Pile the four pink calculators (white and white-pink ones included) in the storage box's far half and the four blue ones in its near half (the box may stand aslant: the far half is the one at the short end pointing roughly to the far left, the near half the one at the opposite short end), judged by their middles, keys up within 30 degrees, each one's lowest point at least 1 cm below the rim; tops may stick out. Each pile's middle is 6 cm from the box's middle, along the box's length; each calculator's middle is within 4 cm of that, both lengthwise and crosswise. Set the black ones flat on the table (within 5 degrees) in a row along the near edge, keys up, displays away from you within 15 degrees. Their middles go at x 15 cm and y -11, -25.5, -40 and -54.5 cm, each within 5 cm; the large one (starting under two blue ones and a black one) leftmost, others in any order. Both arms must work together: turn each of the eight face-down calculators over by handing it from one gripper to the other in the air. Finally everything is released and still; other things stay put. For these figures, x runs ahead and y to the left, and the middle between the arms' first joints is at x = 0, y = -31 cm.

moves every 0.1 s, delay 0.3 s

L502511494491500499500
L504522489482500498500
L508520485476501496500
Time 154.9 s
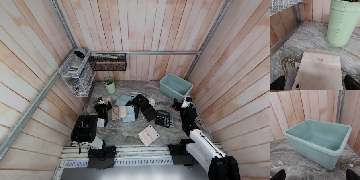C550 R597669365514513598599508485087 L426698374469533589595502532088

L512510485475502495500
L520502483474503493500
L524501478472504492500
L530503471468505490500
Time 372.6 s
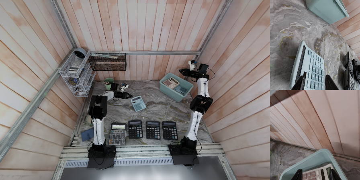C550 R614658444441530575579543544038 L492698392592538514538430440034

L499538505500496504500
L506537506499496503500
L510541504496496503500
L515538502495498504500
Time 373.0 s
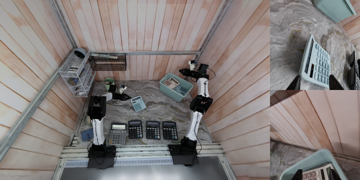C550 R614658444441530575579543544038 L489702391590541518543432440041

L517534501495498503500
L513530501496498503500
L510528502497498503500
L505528501497498503500
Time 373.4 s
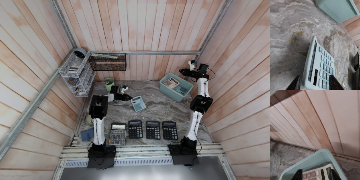C550 R614658444441530575579543544038 L493706392589541518543432440041

L502528500496498504500
L499528499496498504500
L498527499496498504500
L498527499496498503500
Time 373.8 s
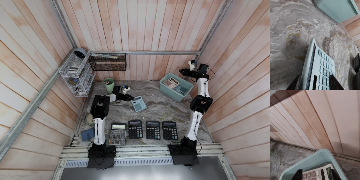C550 R614658444441530575579543544038 L497706393589541518543433440041

L498527499496498503500
L498523499496498503500
L498515499498499502500
L499506499
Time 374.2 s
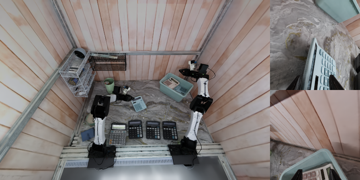C550 R614658444441530575579543544038 L497708393589542518544432441041

hold
hold
hold
hold
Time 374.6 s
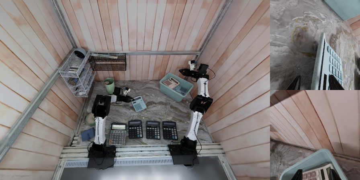C550 R614658444441530575579543544038 L496713393588544518546432443041

hold
L500501500
L501503501
L502506499
L503508498
L503507497
L503505498
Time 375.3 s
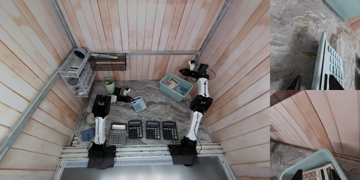C550 R614658444441530575579543544038 L496714393588544518546432443041

L502502500500500500474
L501501501500499500474
L500500501499499500486
L497504501498497502500
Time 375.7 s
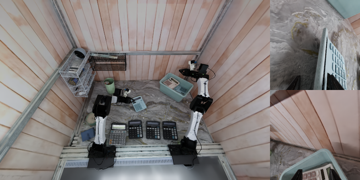C550 R614658444441530575579543544038 L497716391588544517545432442036

L497502501497497503495
L497499500496497503495
L498491499496497503489
L498484498495498503490
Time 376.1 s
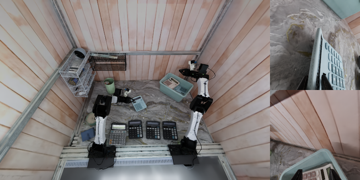C550 R614658444441530575579543544038 L498715391589542516543432441018

L499473498495498503490
L498464500496497503490
L497460503499497502490
L498456506502498501490
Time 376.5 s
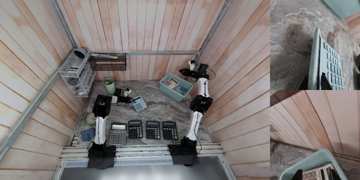C550 R614658444441530575579543544038 L499714390589542515543431442017

L500458507505499499490
L502459508506500497490
L502462507506501497490
L502465506506501497490
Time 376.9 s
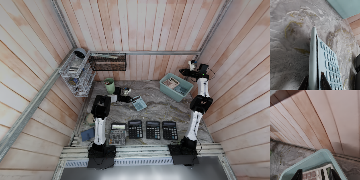C550 R614658444441530575579543544038 L498711390587547515548430447016

L503466506506501496490
L502467505506501496490
L503466505506501496490
L503466505507501496490
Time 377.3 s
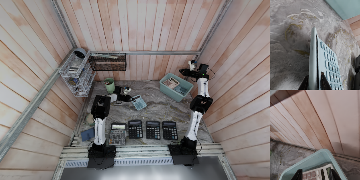C550 R614658444441530575579543544038 L498709390586548516549430448016

L503469505506501496490
L502476504505502497490
L502488501502502497490
L501499498
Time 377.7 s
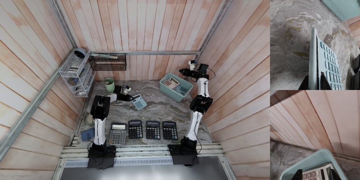C550 R614658444441530575579543544038 L498706391586547517549431446016

L500505496
L500505497
L499506497
L499506498
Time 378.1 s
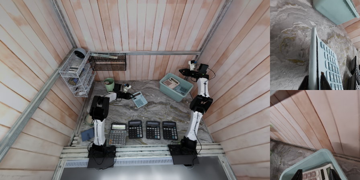C550 R614658444441530575579543544038 L499700393588544518546432442016

L499506498
L500506498
L500506498
L500505499
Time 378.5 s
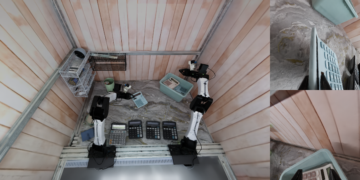C550 R614658444441530575579543544038 L499699392588544518545432443016

L499504500
L500504500
L500503500
L500503500
L499503500
L500503500
L500503500
L500503500
L500503500
L500502500
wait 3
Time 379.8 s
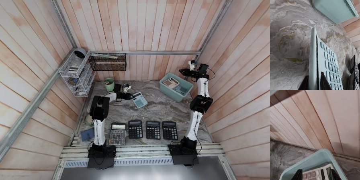C550 R614658444441530575579543544038 L499700392588544517545432443016

hold
R492505486494498496500
R484509472489496492500
R472504457486494485510
R463496447487492480510 L500500499498499500490
R452489443490491475508 L503495496490499498490
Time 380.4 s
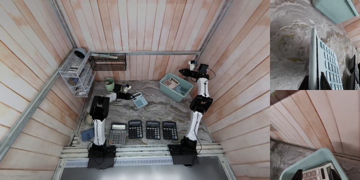C550 R613659443441532574579544544038 L499701392588544517545432443016

R448488442492490471500 L506491492481498496490
R452490444496490466500 L514473491469498493490
R458492447500491463500 L522455492461498489490
R463496448504492459500 L530443496464500488490
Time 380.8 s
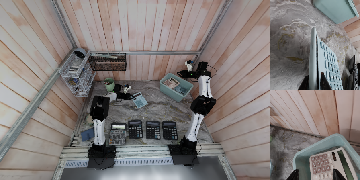C550 R602654428443549566582533546048 L499701391588545516546429446016

R466496451508493455500 L533441496468502488490
R467494457514493453500 L526456496477502491490
R468492465520493452500 L519471497485502494490
R468495472525494453500 L509486496489501497490
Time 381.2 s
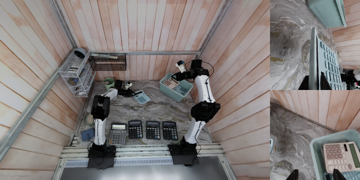C550 R584646410455564562582503556049 L505689392592540507540414468016

R468496479528495454500 L505492498493501498490
R463502482530495458500 L503494497496501499490
R459505483532495461500 L503493497497501499490
R455514480531495465500 L503491498
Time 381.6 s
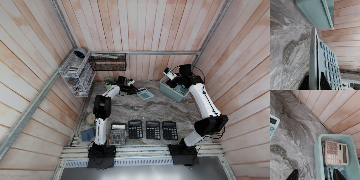C550 R567643393474567569565459564049 L510681393594535501534408479016

R452519477530494469500 L504491499
R453524473527493474500 L503492499
R455528469523493478500 L503496498
R465525472517493484500 L501499498
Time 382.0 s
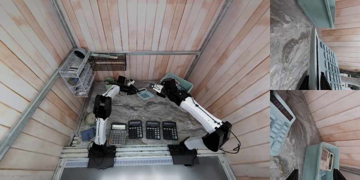C550 R547651380484555582532424557049 L510681392594535500535408482016

R473521476512494488500
R486511487508498493500
R494506494506500496500
R499503500504502497500
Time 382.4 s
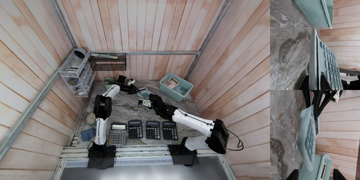C550 R530664366480545587504412547049 L511679392594534499533407482016

R501504502503503497500
R502504502502503497500
R501505501502502498500
R501506501501502498500
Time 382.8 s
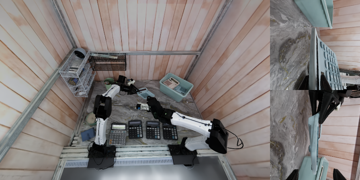C550 R527666363479542589500409543049 L511679392594534499533407483016

R501506501501502497500
R501506501500502497500
R501506501
R500506501
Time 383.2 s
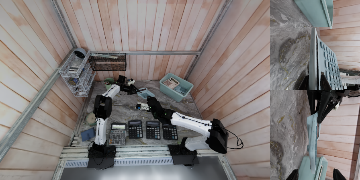C550 R528665364480540589501409541049 L511679392594534499533407483016

R500503500
hold
hold
hold
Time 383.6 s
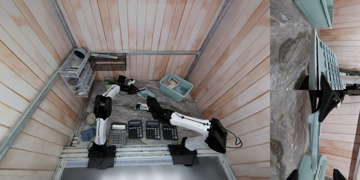C550 R528666364482540590499409541049 L511679392594534499533407483016

R495502505500498501500
R490503511501497502500
R488507519501497502500
R487508525501498503500
R491505526500499503500
R493499523501500504500
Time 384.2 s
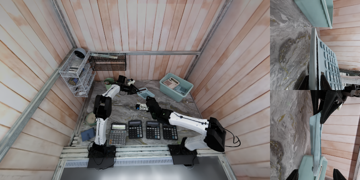C550 R526668365482541590498409541049 L511679392594534499533407483016

R493490517502499505500
R493487512502499505500
R494487508502498504500
R494487507502498504500
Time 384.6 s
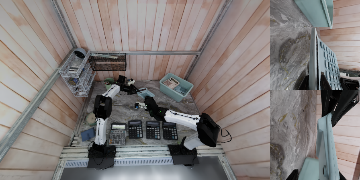C550 R526675371484543589496410543049 L511679392594534499533407483016

R495488506502498504500
R495488506501499504500
R495489506501499504500
R496490505501499503500
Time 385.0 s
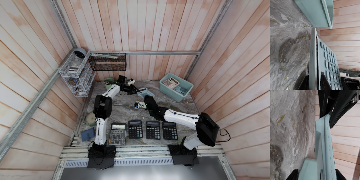C550 R525674372483542589497409542049 L511679392594534499533407483016

R497495502
R499499501
hold
hold
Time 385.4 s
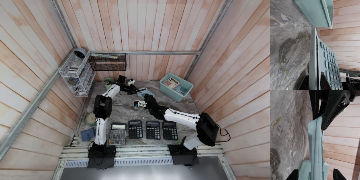C550 R524672373482541589499409541049 L511679392594534499533407483016

hold
hold
hold
R500501500500500500460
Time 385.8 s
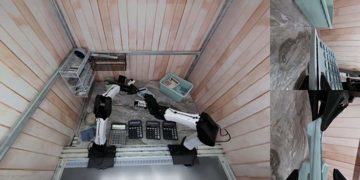C550 R524671374481541589499409541049 L511679392594534499533407483016

R500500500500500500460
R500500500500500500469
R501499500500501500484
R500499500500501500485
R500499500500501500485
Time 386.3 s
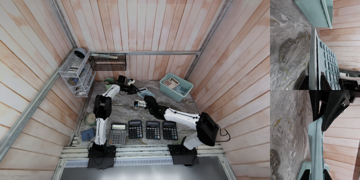C550 R524672373481541589499409542017 L511679392594534499533407483016

hold
hold
hold
hold
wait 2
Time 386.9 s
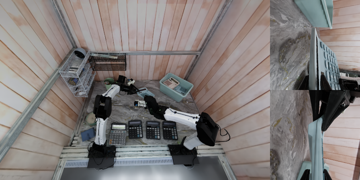C550 R524671374481541589499409542017 L511679392594534499533407483016

R502500500 L499501497500501500540
L498501494500502500540
R502501500 L489499491498503501527
R502499500 L480498488496503501500
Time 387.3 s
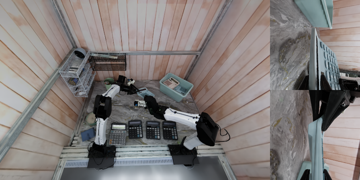C550 R524671374481541589499409542016 L511679392594534499533407483022

R509499500498502498490 L471493493496501501500
R516500499496504496490 L462492500496498501500
R532493503493510494490 L466495505496496502500
R546484507492515493490 L474498505496496502500
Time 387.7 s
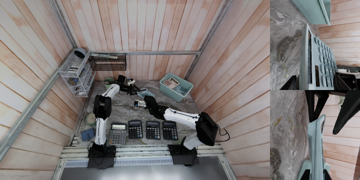C550 R524672374482542589499410543016 L509677390594533496531407478054

R561472511491521494490 L487505500494498502500
R570465512491525494490 L493508498493499501500
R576464510490527494490 L497509498493499501500
R578466508489529493490 L497510498493499501500
